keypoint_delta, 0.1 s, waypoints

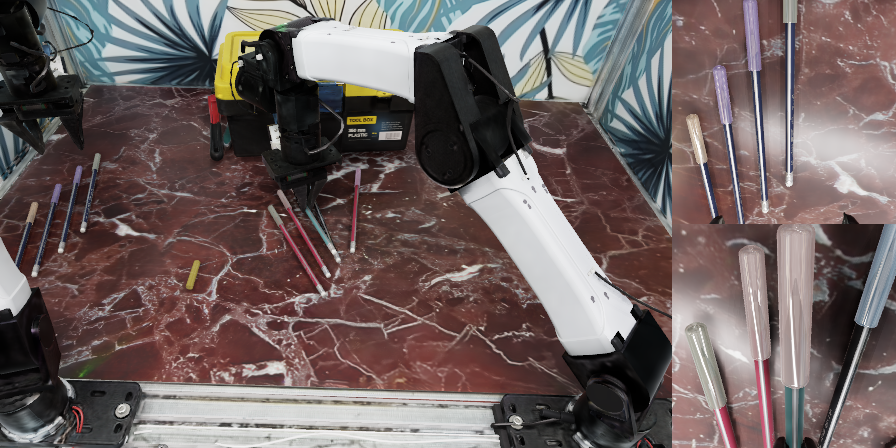R -33 492 540, 5 100 -6, 90 -2 43, 6. L -398 417 578, 1 100 -1, 97 0 23, 49. Camera 534, 2 70 71, 100 -3 0

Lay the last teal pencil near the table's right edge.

R502482498500501510490501505 L500501499504500503496499499
